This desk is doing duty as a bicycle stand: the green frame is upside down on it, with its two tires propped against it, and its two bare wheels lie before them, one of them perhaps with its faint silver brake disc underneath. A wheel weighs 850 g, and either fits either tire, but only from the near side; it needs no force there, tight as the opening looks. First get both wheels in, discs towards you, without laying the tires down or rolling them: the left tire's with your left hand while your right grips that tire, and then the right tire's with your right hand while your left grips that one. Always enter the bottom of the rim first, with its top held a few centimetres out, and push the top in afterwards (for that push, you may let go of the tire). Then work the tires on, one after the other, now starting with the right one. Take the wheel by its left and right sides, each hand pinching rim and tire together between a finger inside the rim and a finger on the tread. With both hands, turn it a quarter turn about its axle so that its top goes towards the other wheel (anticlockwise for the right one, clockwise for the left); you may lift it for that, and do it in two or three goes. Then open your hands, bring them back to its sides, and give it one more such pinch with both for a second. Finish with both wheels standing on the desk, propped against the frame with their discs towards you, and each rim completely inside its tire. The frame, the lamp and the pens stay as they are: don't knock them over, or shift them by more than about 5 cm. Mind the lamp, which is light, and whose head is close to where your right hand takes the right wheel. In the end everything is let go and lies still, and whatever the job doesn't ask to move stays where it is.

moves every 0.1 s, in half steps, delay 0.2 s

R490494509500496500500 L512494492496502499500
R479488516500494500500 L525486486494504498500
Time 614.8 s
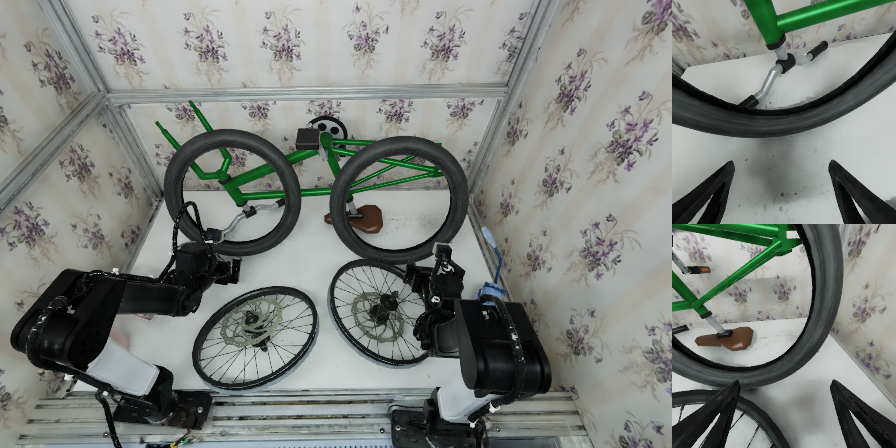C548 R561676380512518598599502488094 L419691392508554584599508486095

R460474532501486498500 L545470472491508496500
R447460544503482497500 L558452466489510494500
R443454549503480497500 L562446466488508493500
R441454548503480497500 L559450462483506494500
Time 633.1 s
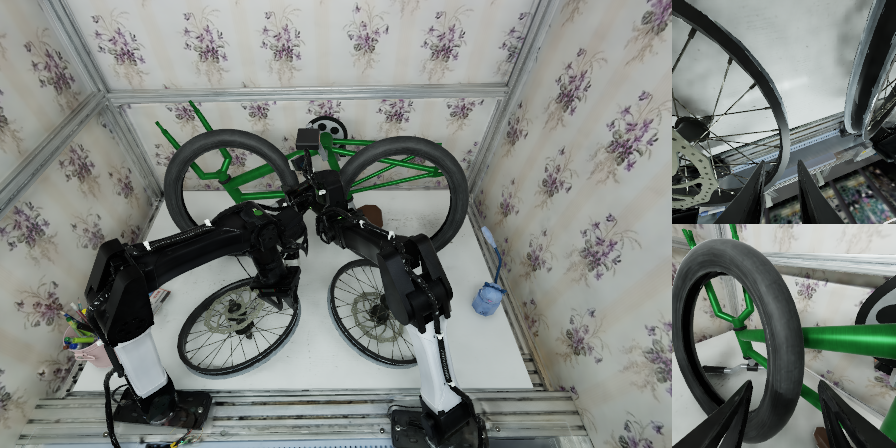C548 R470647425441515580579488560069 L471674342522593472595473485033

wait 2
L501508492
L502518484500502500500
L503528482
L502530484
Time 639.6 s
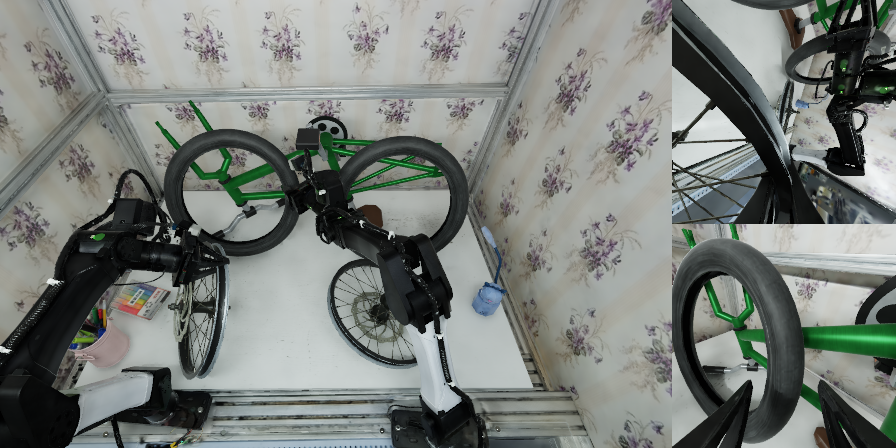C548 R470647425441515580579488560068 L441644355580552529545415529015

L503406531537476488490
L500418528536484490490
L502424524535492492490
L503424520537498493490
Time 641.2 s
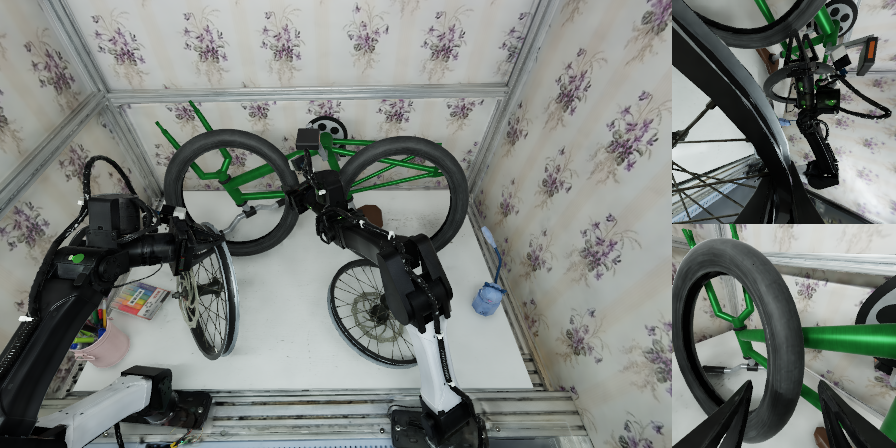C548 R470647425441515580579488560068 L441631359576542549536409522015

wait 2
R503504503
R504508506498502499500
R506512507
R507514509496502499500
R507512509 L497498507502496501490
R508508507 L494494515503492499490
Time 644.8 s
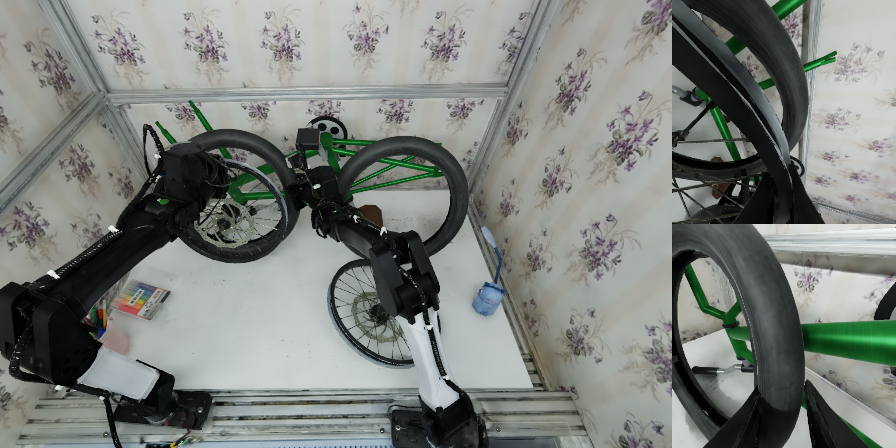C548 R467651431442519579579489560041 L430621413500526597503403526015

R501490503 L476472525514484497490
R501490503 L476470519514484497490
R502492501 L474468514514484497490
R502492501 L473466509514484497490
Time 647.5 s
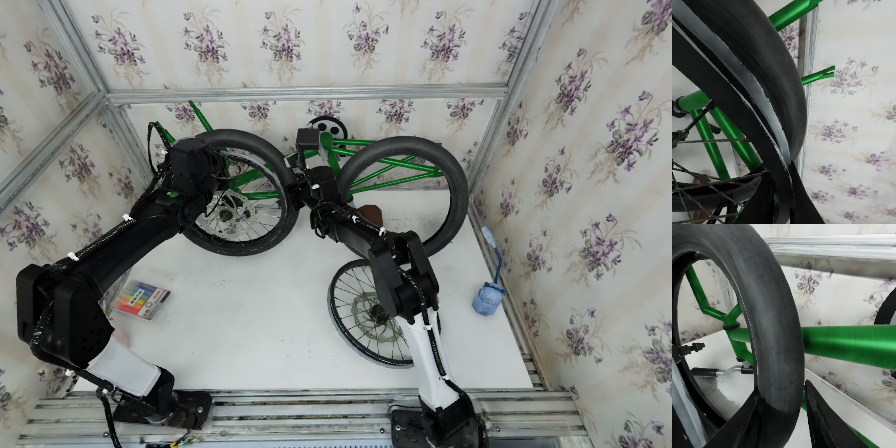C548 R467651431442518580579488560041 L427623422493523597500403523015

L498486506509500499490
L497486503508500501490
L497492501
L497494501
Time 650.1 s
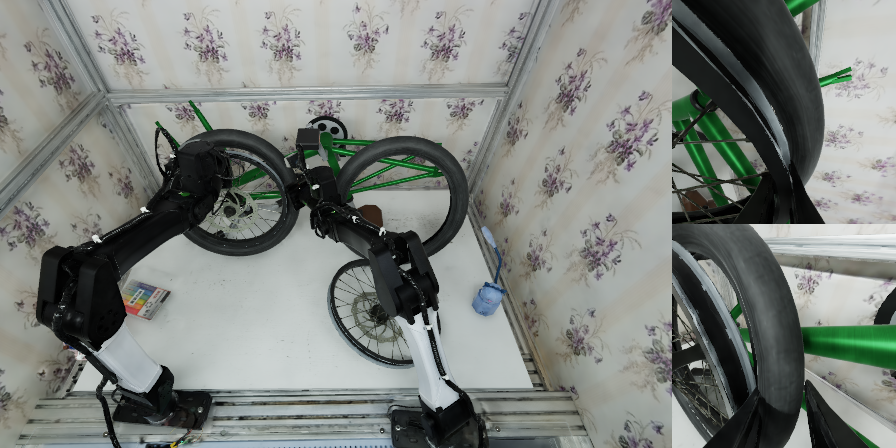C548 R467651431442518580579488560041 L426627429493518598500402518015

L499510502
L499510502
L499510502
L500510500
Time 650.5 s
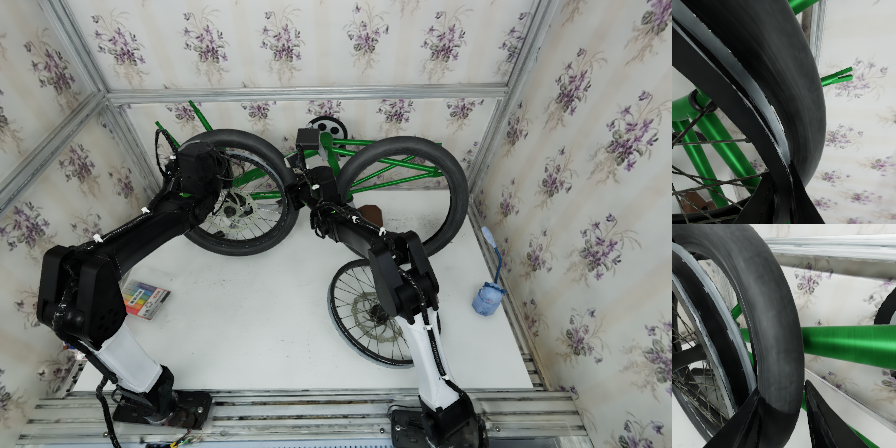C548 R467651431442518580579488560041 L426627429493517598500402517015

L500510500
L500510500
L500510500
L500510500
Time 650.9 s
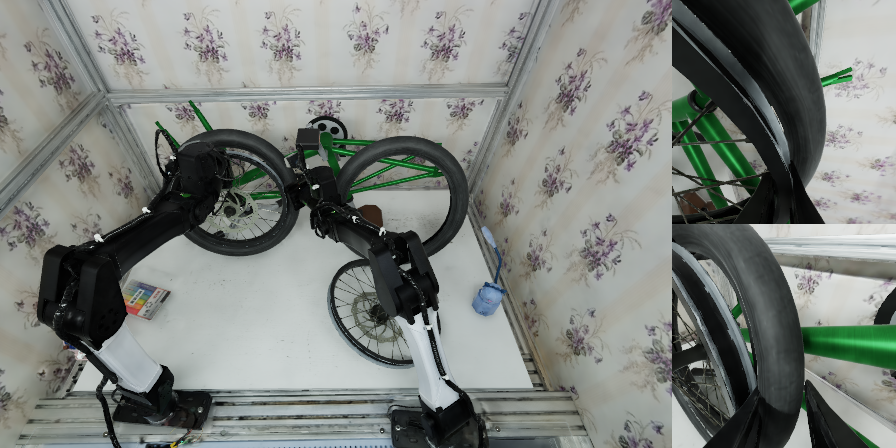C548 R467651431442518580579488560041 L426627429493517598499401517015

L500510500
R500500500499500502514 L500510500
R500500500499500502512 L500510500
R500500500499500502511 L500508500
R494520493495494490500 L501508498
R496532492493494485500 L501508498
R496534492491494484500 L501510498
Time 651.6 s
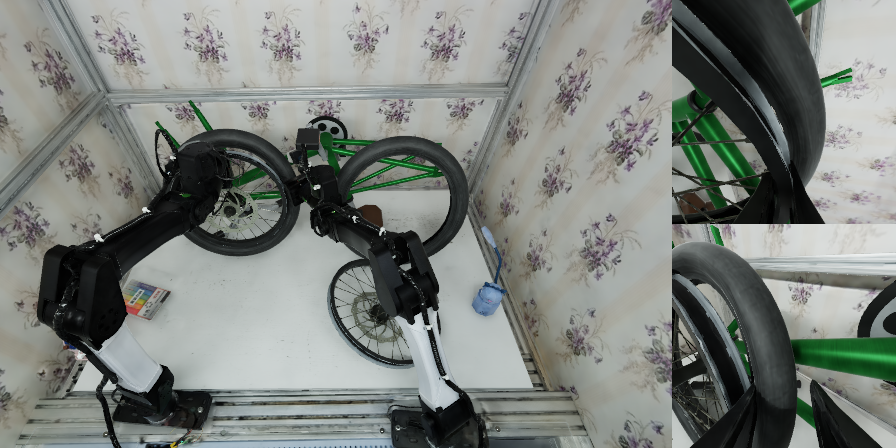C548 R467646432443510582582492557052 L426627429492517598499401517015

R500532483491494484500 L501510498
R507528477492496488500 L501508498
R513520464495502490500 L501508498496502500536
R515516461497506490500 L501508498496502500536
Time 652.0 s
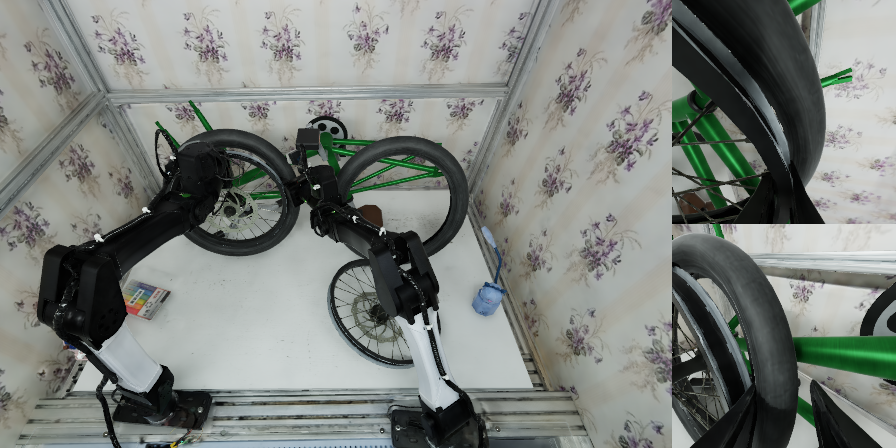C548 R467647432443513581581490558052 L426627429492517598499401517015

R515514465499508491500 L501512498494500500527
R512510473501510492500 L500528496486500503500
R507512477500508494500 L500530496486500503500
R507516481500508494500 L501530496486502503500
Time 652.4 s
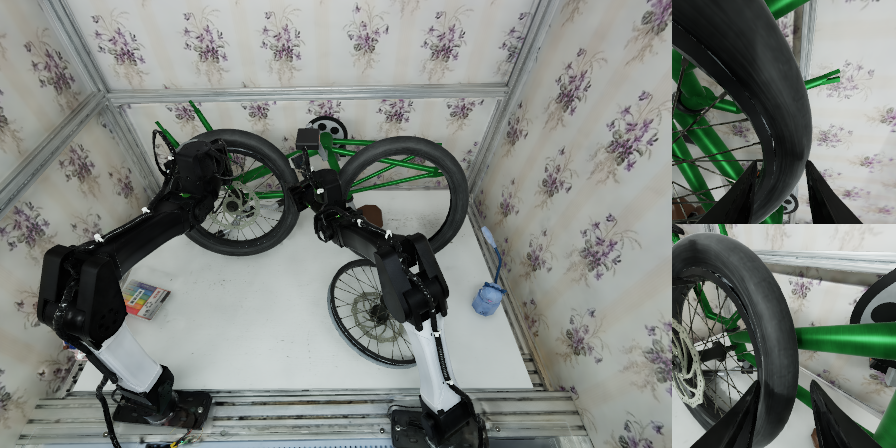C548 R471647426446515583582488556052 L426624430493512599497401512050

R509518482500510494500 L501528496486500503500
R510518480501512492500 L501522496489500502500
R508516479501512492500 L501514498493500502500
R506512483502510494500 L501506498
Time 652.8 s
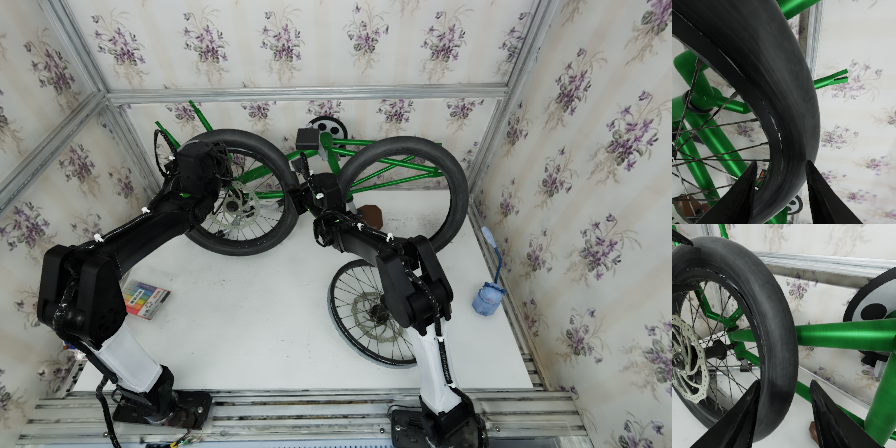C548 R472647424450514585584486552052 L426627429492517598499402517050

R506512489500508494500
R506516496500506496500
R503518497498504495500
R502520494
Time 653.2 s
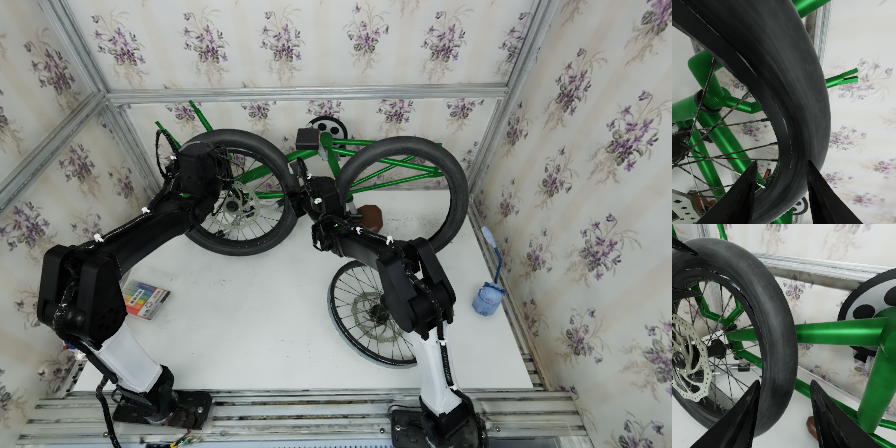C548 R472646422453513587586484549052 L426628429493519598499402519050

R500522494496502494500
R500520496
R499510497
R499508497 L500496500
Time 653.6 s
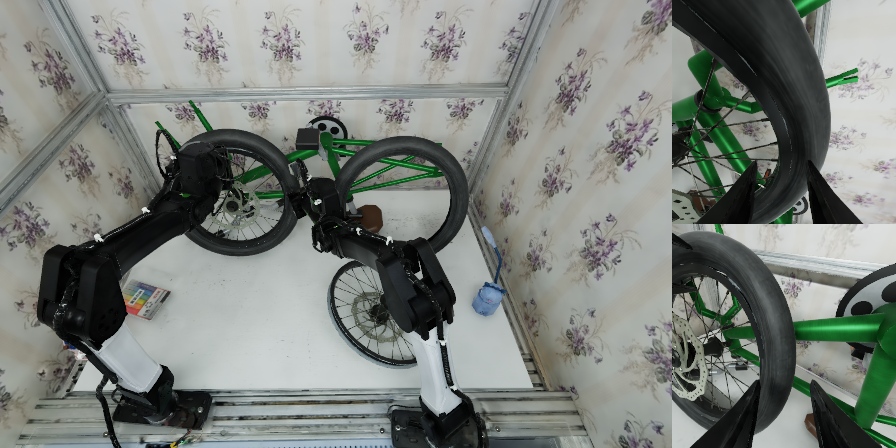C548 R473647422454514588586483548052 L426628429493519598499402519050

R501508498
R501508498
R501506498
hold
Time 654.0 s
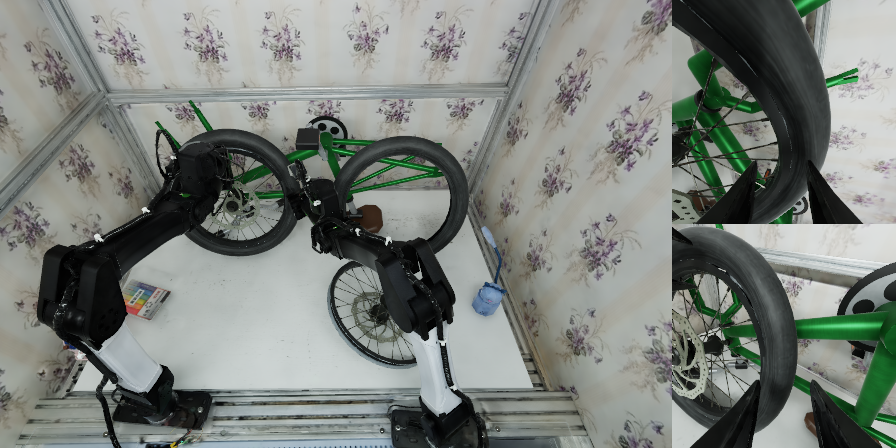C548 R472648422454514588586482548052 L426628429493519598499402519050

hold
hold
hold
hold
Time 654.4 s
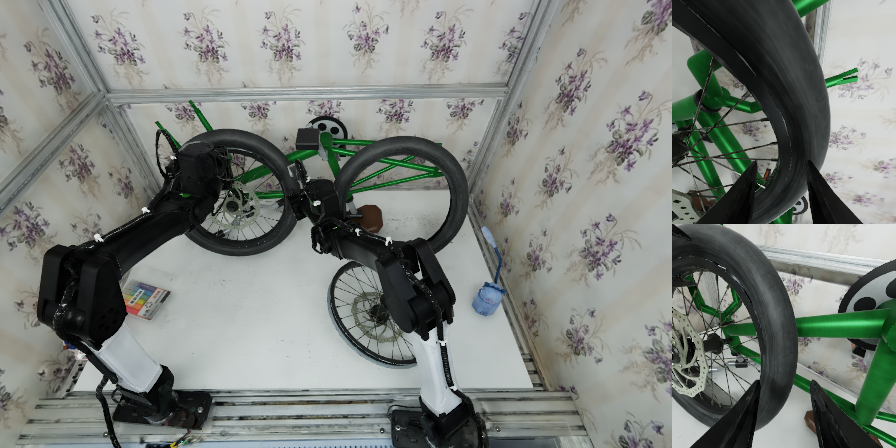C548 R473648422454515588586482548052 L426628429493519598499402519050

hold
L500500500500500500460
L500500500500500500460
L500500500500500500469
L500500500500500500490
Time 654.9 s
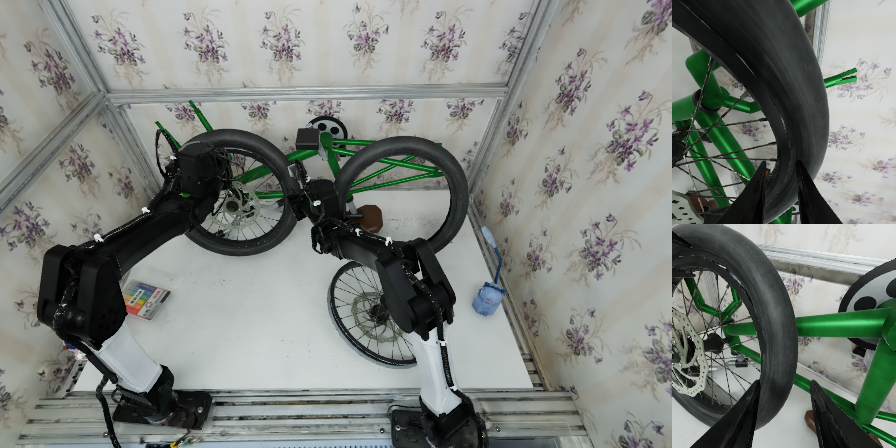C548 R473648422454515588586482548052 L426628429493519598499402519010

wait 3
L500500504496500499500
L500500506493500497500
L499500515483498494500
L498506523473496492500
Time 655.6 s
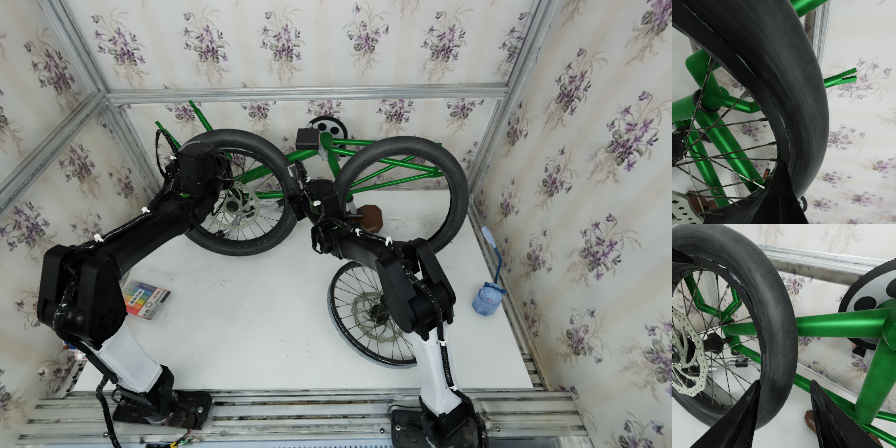C548 R473648422454515588586482548052 L426627429493519598498402518000

L495522524471496493500
L494550521465496496500
L493568512468498499500
L495564509474498501500
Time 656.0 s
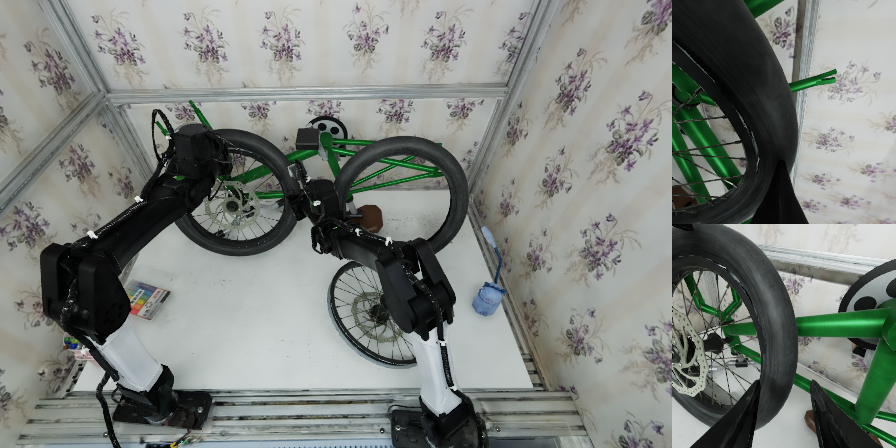C548 R473648422454515588586482548052 L426620432493523597493403522000

L495562509480498503500
L495562509480498503500
L496558499480498503500
L498554489480498503500
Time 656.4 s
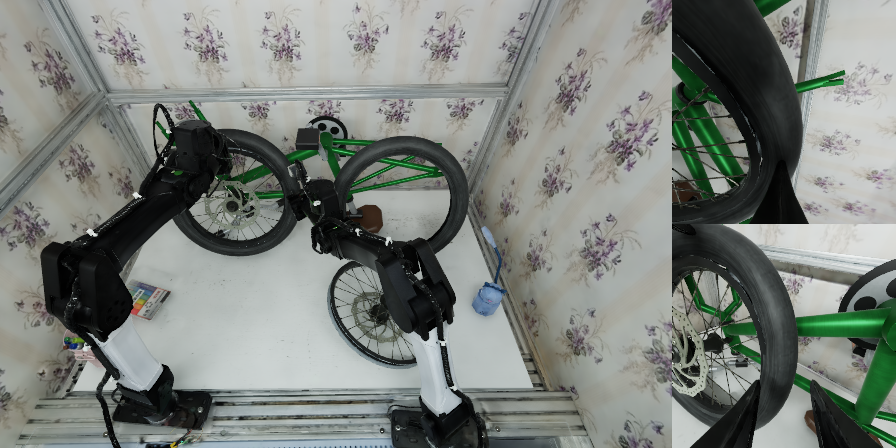C548 R473648422454515588586482548052 L426620432493525597492403525000

L498550476482498504500
L499546468482498504500
L501538462483498504500
L501518464490498503500
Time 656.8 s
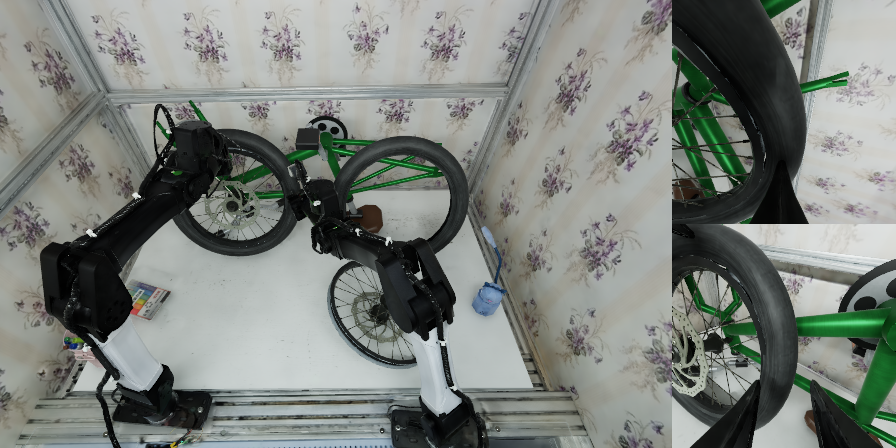C548 R473648422454515588586482548052 L426624431493529595492405529000

L500498466
L500492470
L500494472
L499500474
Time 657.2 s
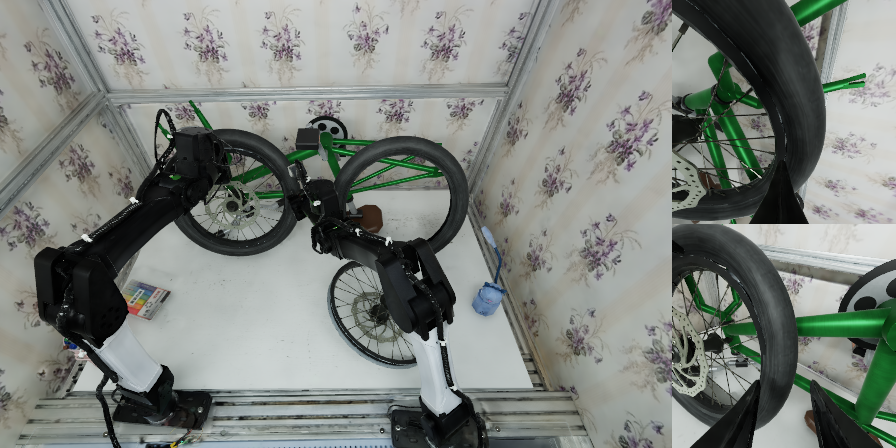C548 R473648422454515588586482548052 L426625427493533594493406532000

L500502472
L501502475
L501500481
L499502485
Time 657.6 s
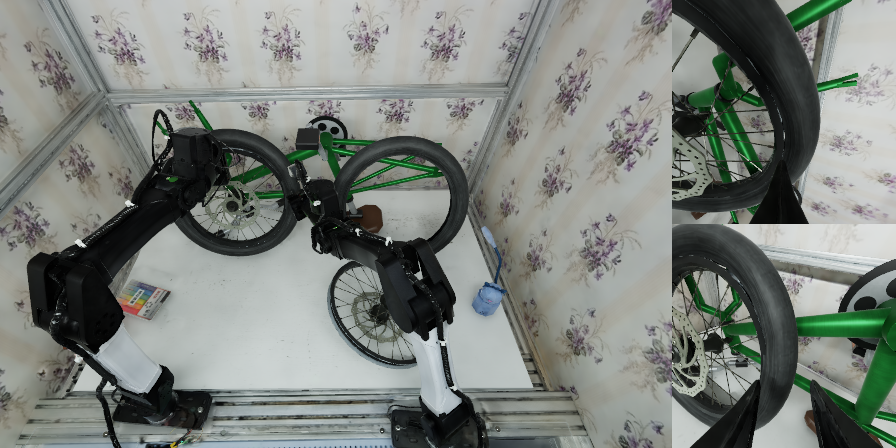C548 R473648422454515588586482548052 L426624424493533594493406532000

L498504489
L498504489
L498504489
L499502491
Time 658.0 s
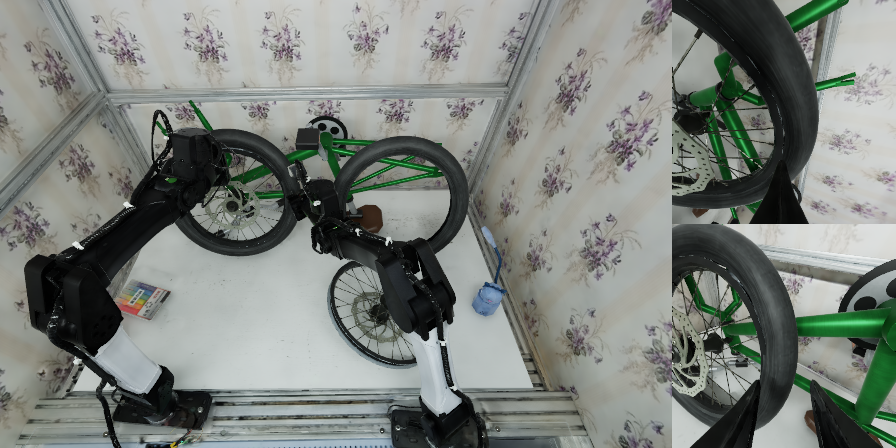C548 R473648422454515588586482548052 L426624424493533594493406532000

L500500494
hold
hold
hold
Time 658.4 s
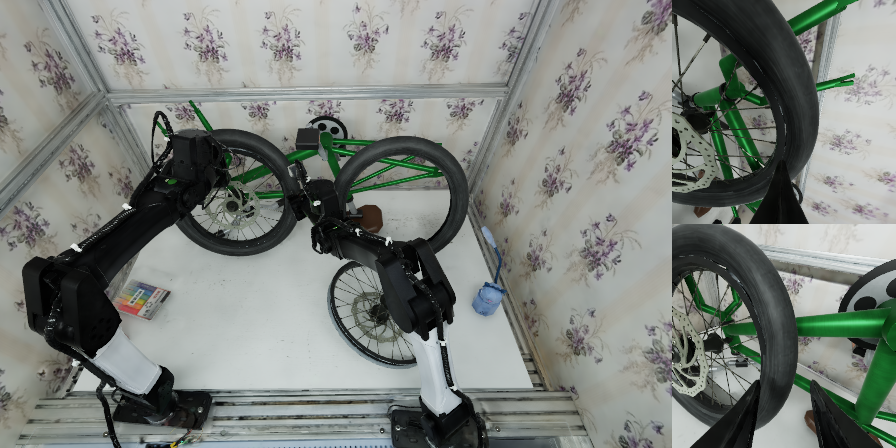C548 R473648422454515588586482548052 L426624423492533594493406532000

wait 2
R503502493496500500500 L505500493502506501514
R506506485491500501500 L508500484502510501506
R514518463478504502500 L522498463508524501500
R520526446464506504500 L535488447516538502500
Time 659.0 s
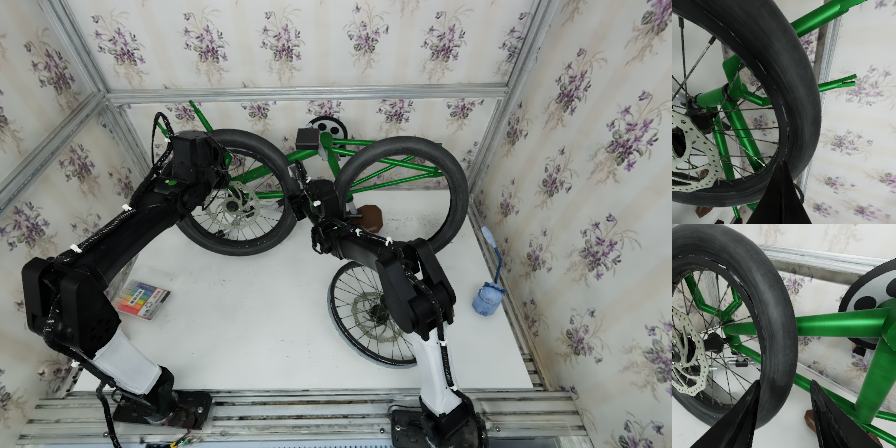C548 R473649421454516588586482548052 L426626421492534594494406534008

R528536431454508504500 L546482434521548501507
R531544428449510504500 L556472431525554501507
R536556426444512502500 L559468433529556502507
R539568425440514501500 L562472431528558504500
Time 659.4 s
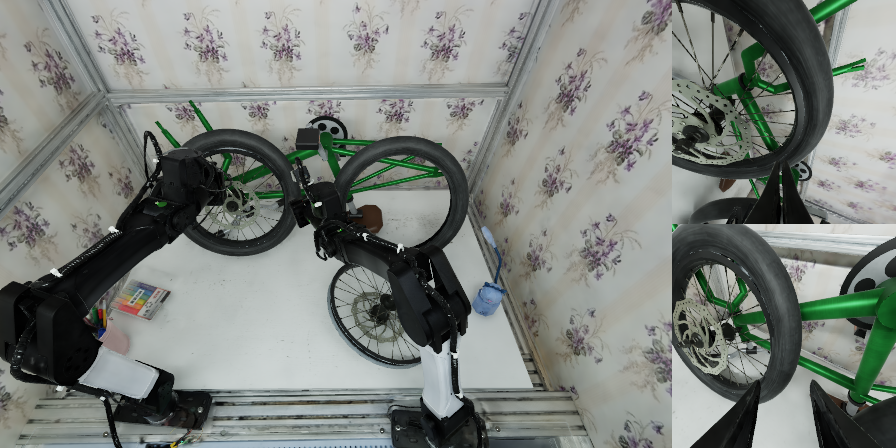C548 R476649411455529584587492549052 L429628410508531595499405531009

R539574425438514500500 L562474431528560504506
R540572423436516500500 L563474430528560504505
R538568422436516500500 L564474426528560504506
R536566422436514500500 L560476424528560504500
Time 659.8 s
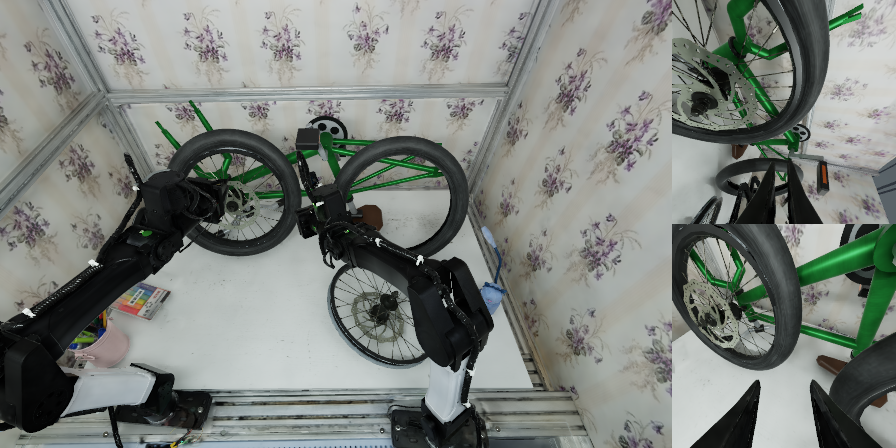C548 R481654400458548577589506545052 L436627397533522592506402521016

R533558423438514500500 L557476421528560504506
R533550425437514502500 L555478420528558504505
R530538430439514503494 L557480417528558504507
R532528433441514504494 L555480416528558504505
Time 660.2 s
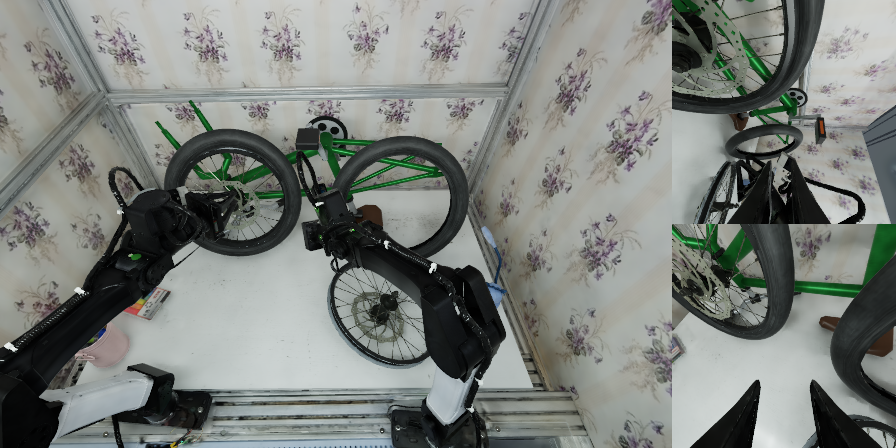C548 R486662389463569563592517536052 L444627384556514582510401510023

R531524435441514504493 L556482414528560504506
R535524436442516502500 L554482413529560502500
R536522439442518502495 L552484413529558502506
R536526439440516501500 L549484414527556502500
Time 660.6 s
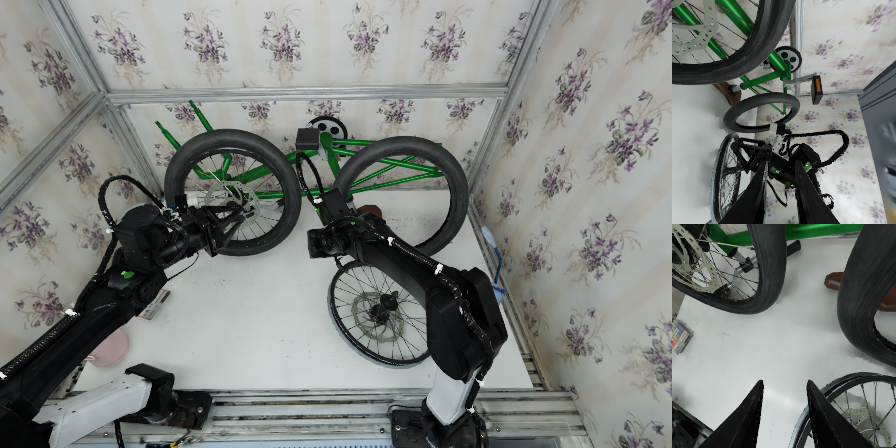C548 R489664379464582545593526526044 L451626372575507565512401498030

R535532436438516500495 L540484427525548503500
R535538436434516499500 L532484444523538502500
R532544437435516497495 L522488465516526502500
R531546441437514496500 L514490480513518500500
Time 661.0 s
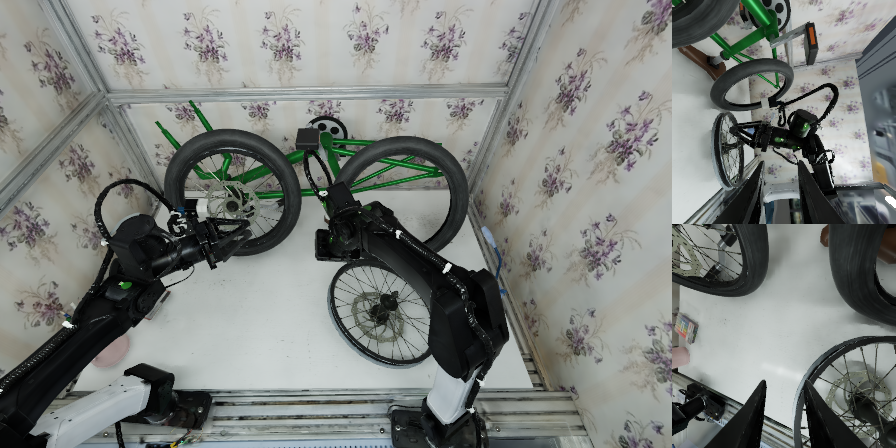C548 R493664371465589528594533513038 L456625362587503548510401488034

R526540448446512497500 L511490489511512500500
R523532455454510498500 L507490492511508500500
R518526462460510498500 L506492496510506502500
R516524470465508497500 L506494496508506501500
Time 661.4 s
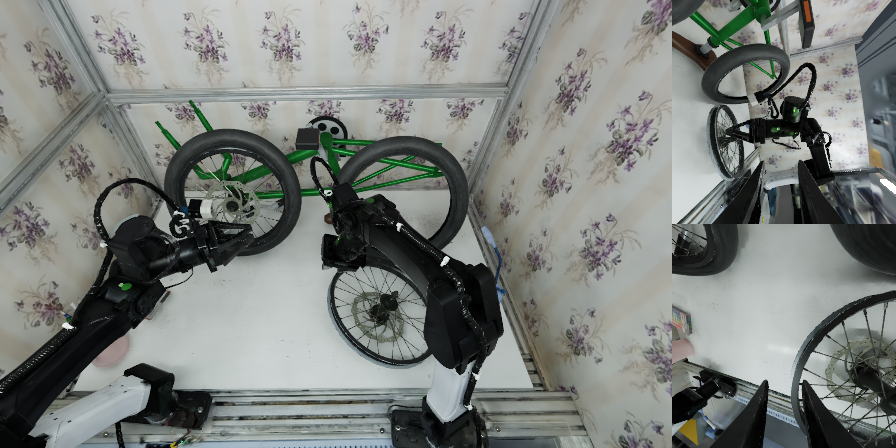C548 R496668364466593510594534500035 L457625359590502544509401486034

R514524473465508497500 L505494498508504501500
R513524477467508496500 L504494500506504500500
R515524476469508497500
R515522476469508497500
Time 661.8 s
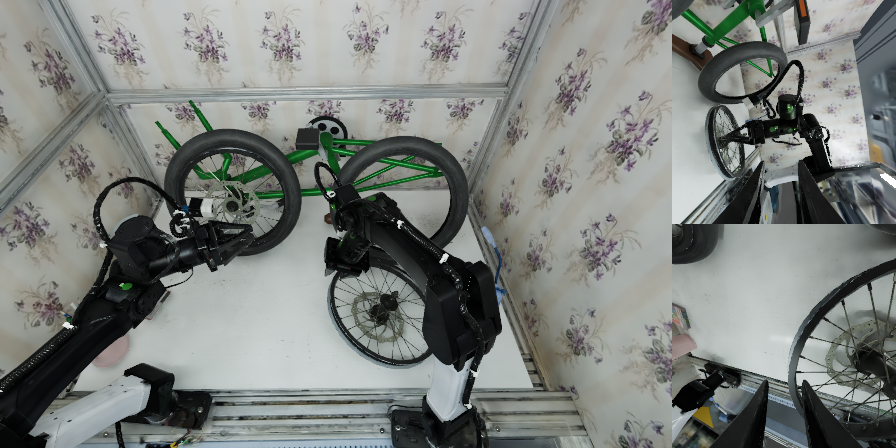C548 R498669361465594500594535494035 L458624359591501542509402482034

R513520482474506496500
R511520487478506496500
R508518490482504497500
R507516492484504496500
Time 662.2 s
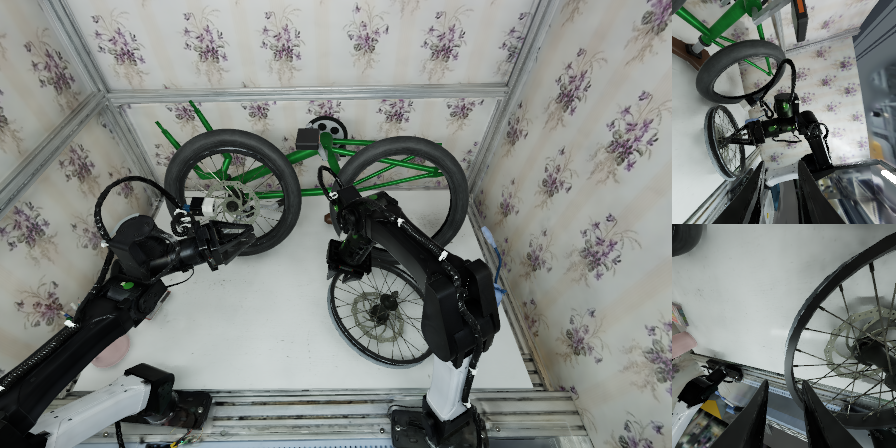C548 R499669359465594495593534491035 L458624359591501541509402481034

R507516494484504496500
R508516495484504496500
R508514495486504497500
R506508496491502496500
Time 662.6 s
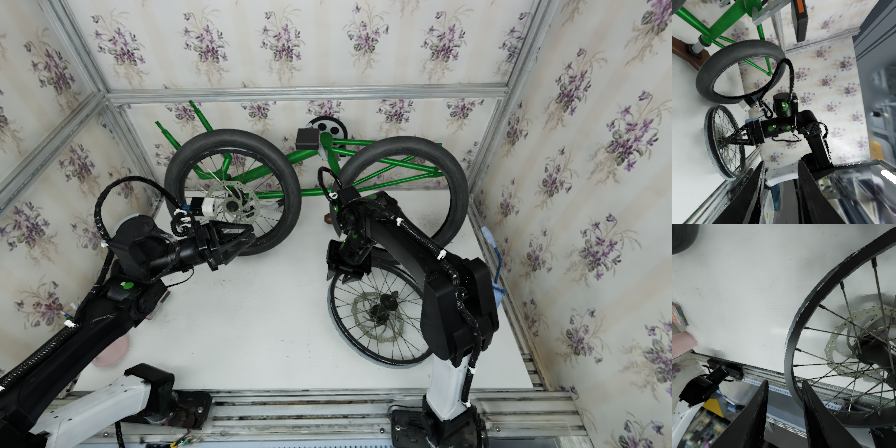C548 R499670359465594493593534489035 L458624359591501541509402481034

R501502496
hold
hold
hold
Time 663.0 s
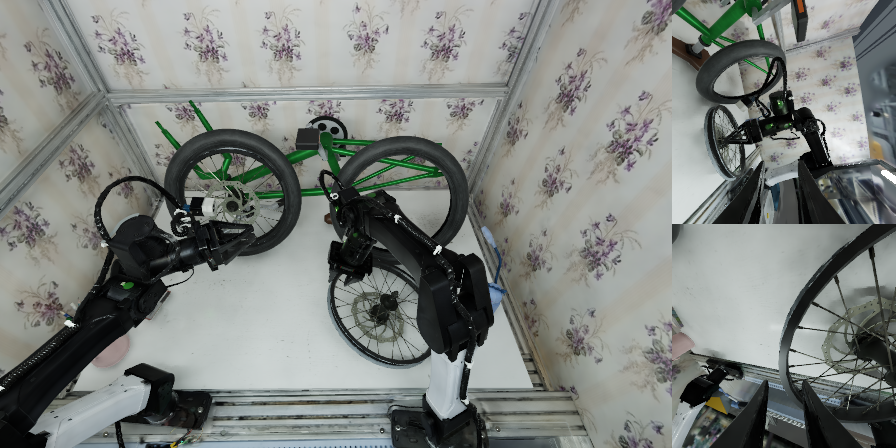C548 R500671358466594489594532487035 L458624359591501541509402481034

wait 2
R494510498
R491518495
R489528494
R488536491
R489526494
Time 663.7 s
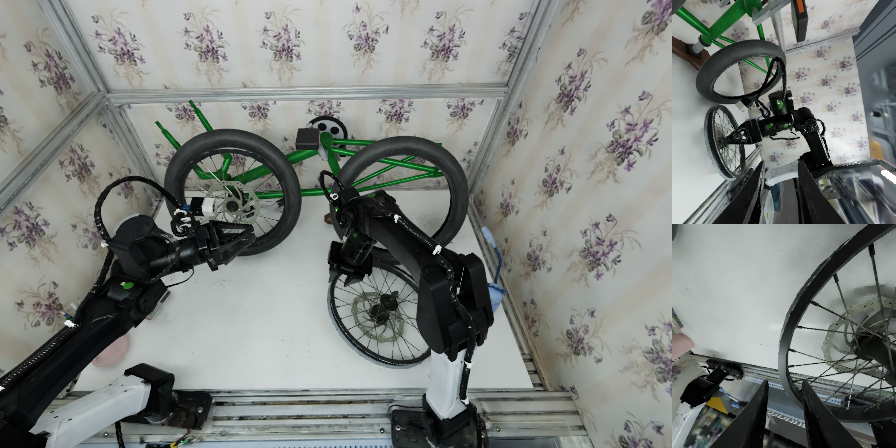C548 R499673358467594489594532486035 L458624359591501541509402481034

R493516497
R496508500
R497508497
R498508495
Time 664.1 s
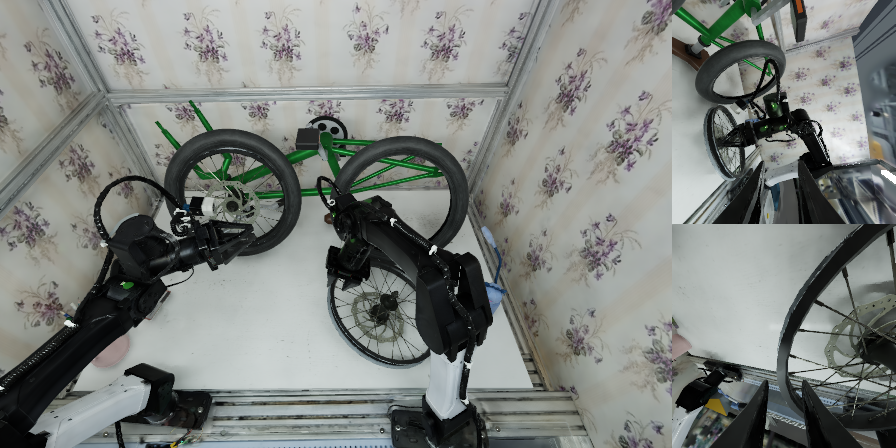C548 R498675358467594489594532486035 L458624359591500541509402481034

R498508495
R497512497
R494512498
R492518499
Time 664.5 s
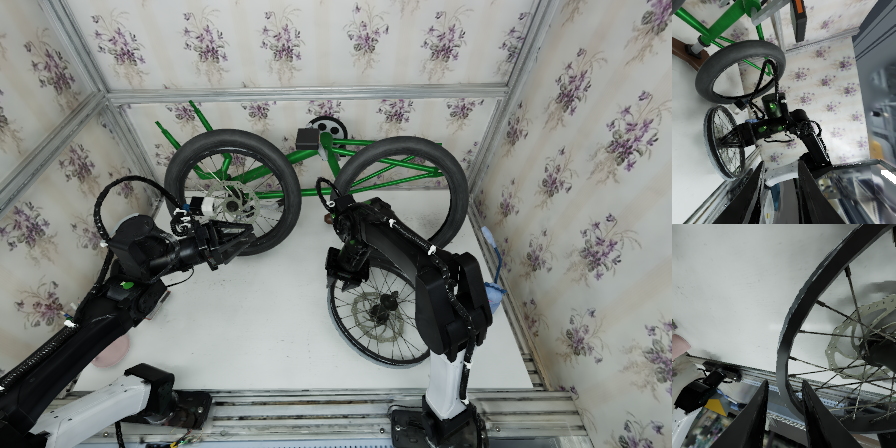C548 R498676357467594488594531486035 L458624359591500541509402481034

R492520499
R492520499
R491518501
R493516502
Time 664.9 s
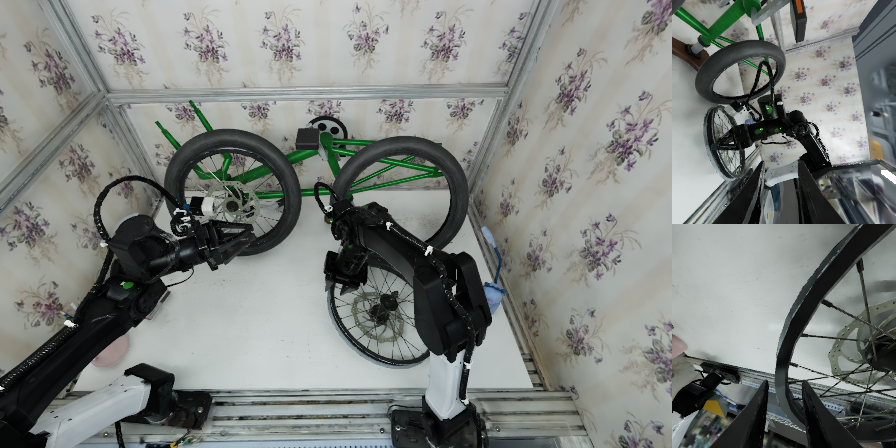C548 R497679356467594488594531486035 L458624359591500541509402481034

R493518502
R493520502
R495516502
R497512501
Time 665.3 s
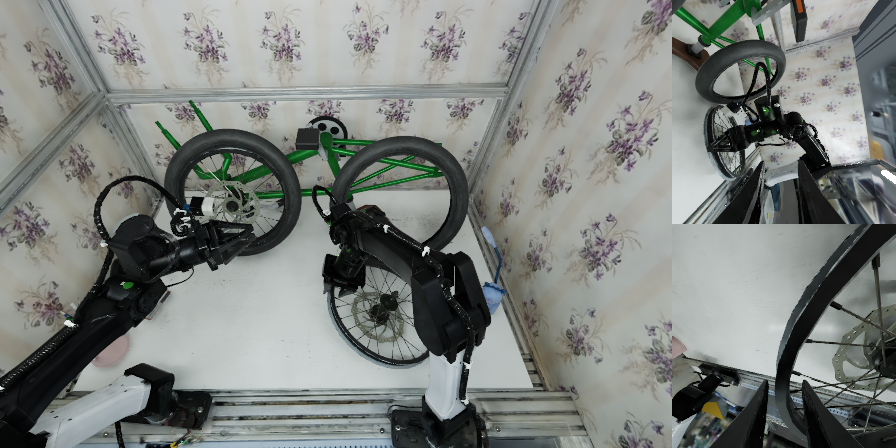C548 R496681356467594489594532486035 L458624359591500541509402481034

R500510500
R500508500
R500508500
R500508500
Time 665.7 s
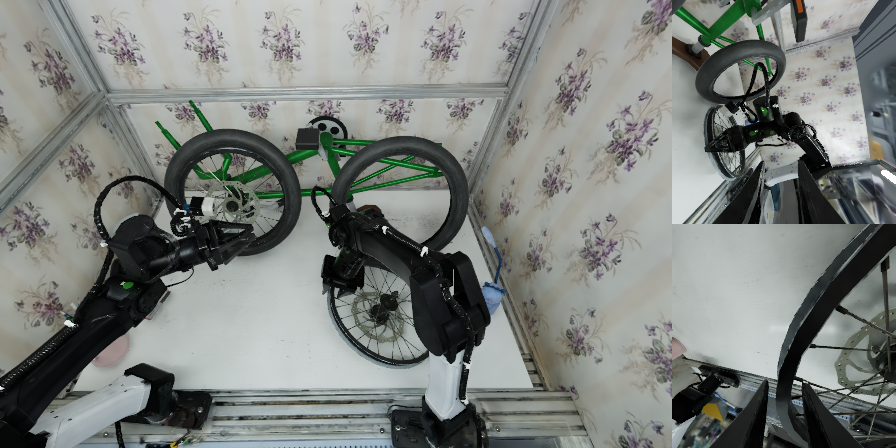C548 R496682356466594490594532486035 L458624359591501541509402481034

R501506498
R501504498
R501504498
R501502496
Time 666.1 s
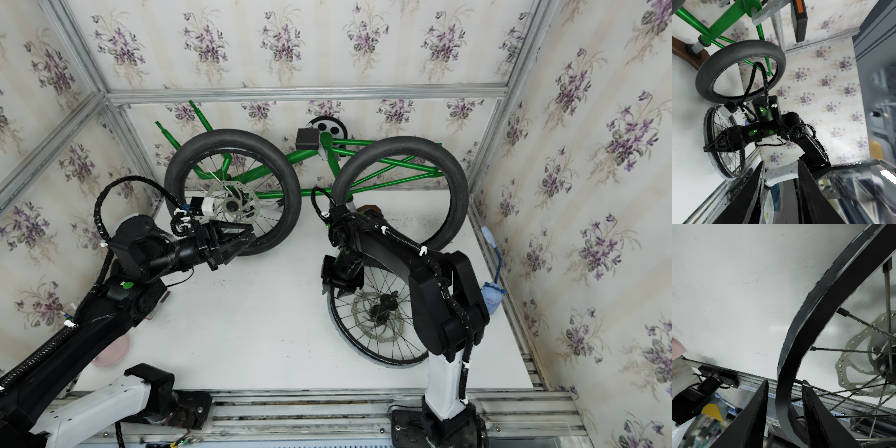C548 R495683357466594490594532486035 L458624359591501541509402481034

R501502496
R501502496
R501502498
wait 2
R500502500500500500490
R498504499500500500490
R498502499499500502469
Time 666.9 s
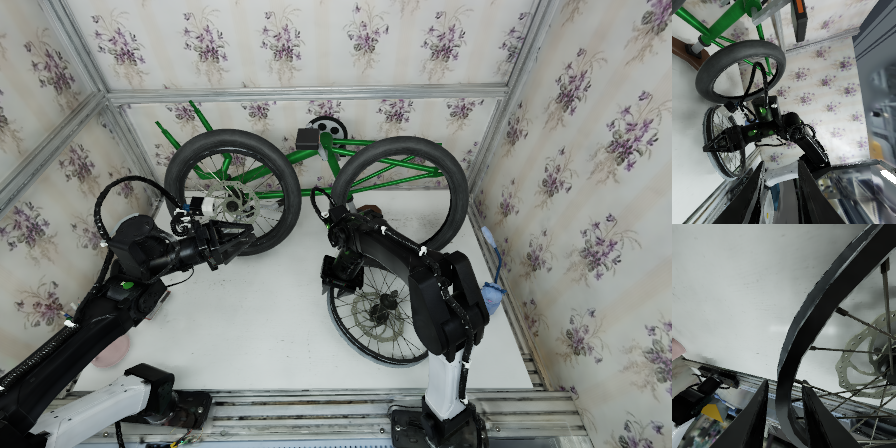C548 R495683357467594490594532486031 L458624359591501541509402481034

R496500500501500503474
R498500499499500502487
R500500500500500500486
R500500500500500500486
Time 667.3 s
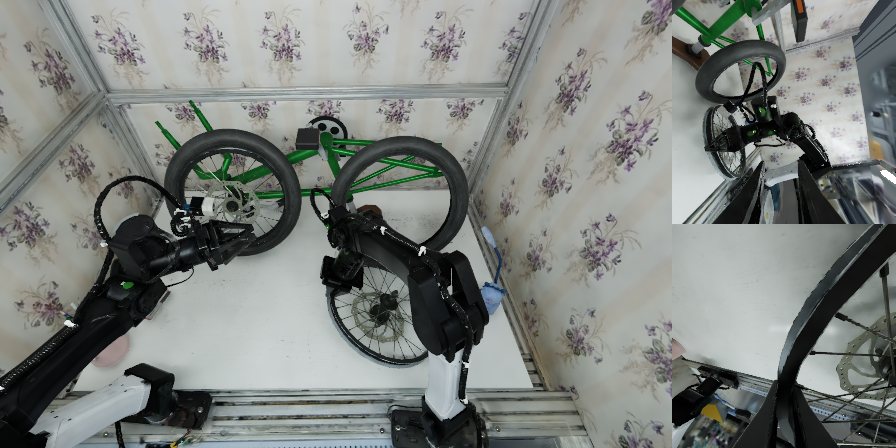C548 R495683357466594490594532487015 L458624359591501541509402481034

R504492501502502505490
R507482503504502508490
R519460507506506517490
R526438512511510528490
R539414517514514537490
R544390521518516543490
R542376518522516549490
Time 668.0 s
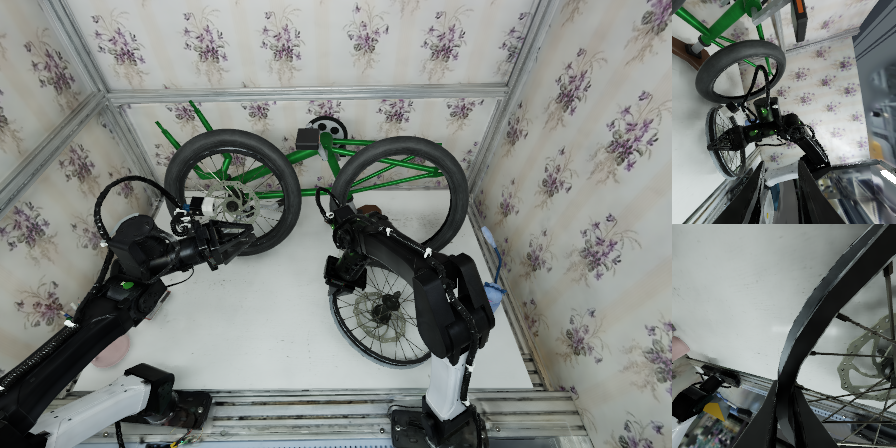C548 R499681357461592493591537484015 L458624359591501541509402481034

R540374513524514550490
R545378506524512550490
R548382503522510549490
R553388496522510549490
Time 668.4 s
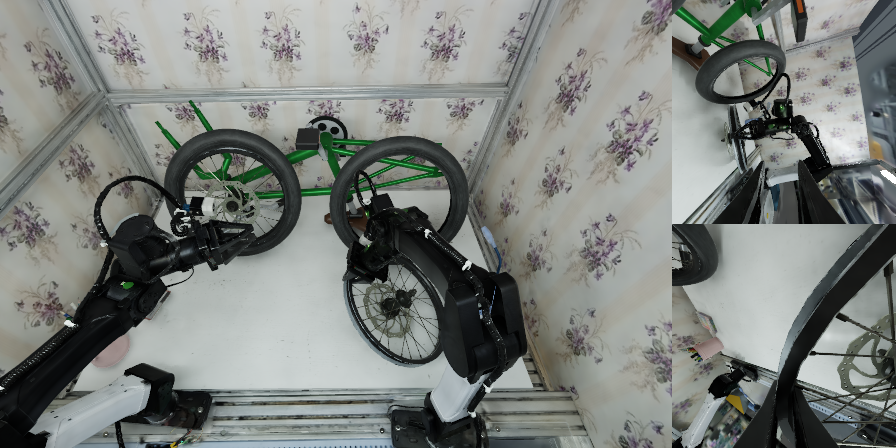C548 R508668361444583505580556478015 L458624359591501541509402481034

R555390491522510549490
R557394485525508548490
R560398482525508548490
R558396481525506548490
